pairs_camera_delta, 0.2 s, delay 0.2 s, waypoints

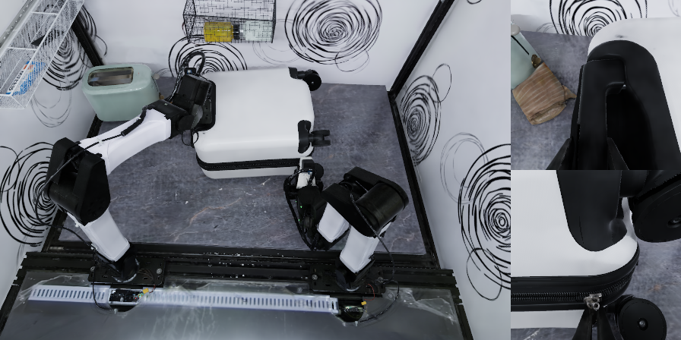R 138 0 930, -5 -75 66, 100 -4 3, 6. L -179 -189 914, -6 -33 94, 100 -3 5, 29. Camera 894, 2 -51 -86

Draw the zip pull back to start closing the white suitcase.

R: position x=+1 y=+1 z=+4 rotation rx=-1.9 ry=-0.9 rz=-2.1 grip=-6 | L: position x=+0 y=+1 z=-3 rotation rx=+0.5 ry=-0.2 rz=-0.9 grip=-6
